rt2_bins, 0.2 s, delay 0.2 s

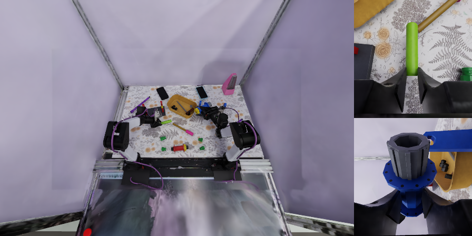R 374 -151 160, 88 48 -3, -2 -2 -100, 34. L 313 160 52, 25 -81 -52, -96 -29 0, 21. Camera -174 11 958, 51 2 -86, 1 -100 -2

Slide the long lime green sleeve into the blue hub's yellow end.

0 128 128 128 128 128 128 255 122 98 148 127 128 139 255
